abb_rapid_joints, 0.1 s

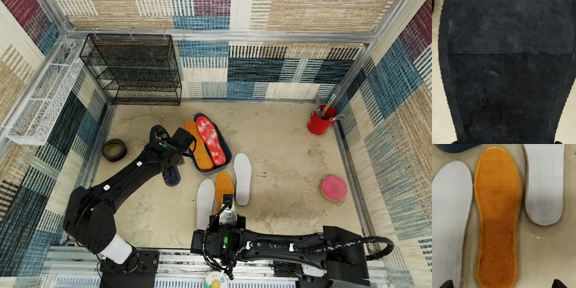R joints 84 91 61 -56 40 82, 141 -37 116, 63 -3 -77, -1 -100 2, 68. L joints -30 97 75 -55 -29 -49, 347 201 135, 39 33 -86, 42 -90 -15, 64. Camera -19 -8 910, 49 2 -87, 2 -100 -1
T_ROB_R: MoveAbsJ [84.0,91.2,60.9,-55.5,40.3,82.0], vmax, fine, tool0;
T_ROB_R: g_MoveTo 68.4;
T_ROB_L: MoveAbsJ [-29.8,97.3,75.3,-55.2,-29.1,-49.1], vmax, fine, tool0;
T_ROB_L: g_MoveTo 64.1;

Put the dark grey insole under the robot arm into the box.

T_ROB_R: MoveAbsJ [84.2,90.8,61.0,-55.4,40.3,81.9], vmax, fine, tool0;
T_ROB_R: g_MoveTo 68.9;
T_ROB_L: MoveAbsJ [-33.0,106.9,88.8,-62.4,-32.9,-55.0], vmax, fine, tool0;
T_ROB_L: g_MoveTo 57.5;
